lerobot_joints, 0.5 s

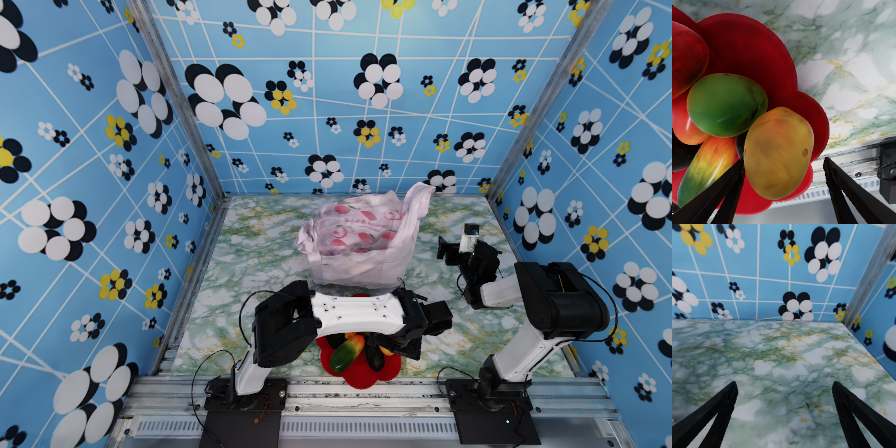R joints -1 98 25 59 0 -1, 423 -312 115, 97 -2 -24, -2 -100 2, 92. L joints -77 114 88 -61 -6 -59, 106 -68 77, 10 -2 -99, -30 -96 -1, 78. Camera -136 78 842, 65 0 -76, 0 -100 0
{"right_j1.pos": -0.6, "right_j2.pos": 98.2, "right_j3.pos": 25.4, "right_j4.pos": 59.1, "right_j5.pos": 0.4, "right_j6.pos": -0.9, "right_grip.pos": 100, "left_j1.pos": -76.7, "left_j2.pos": 114.0, "left_j3.pos": 88.4, "left_j4.pos": -61.0, "left_j5.pos": -5.7, "left_j6.pos": -59.3, "left_grip.pos": 84}

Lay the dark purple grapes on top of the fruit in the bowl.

{"right_j1.pos": -0.6, "right_j2.pos": 98.2, "right_j3.pos": 25.4, "right_j4.pos": 59.1, "right_j5.pos": 0.4, "right_j6.pos": -0.9, "right_grip.pos": 100, "left_j1.pos": -76.7, "left_j2.pos": 114.1, "left_j3.pos": 89.2, "left_j4.pos": -62.3, "left_j5.pos": -5.8, "left_j6.pos": -59.4, "left_grip.pos": 85}
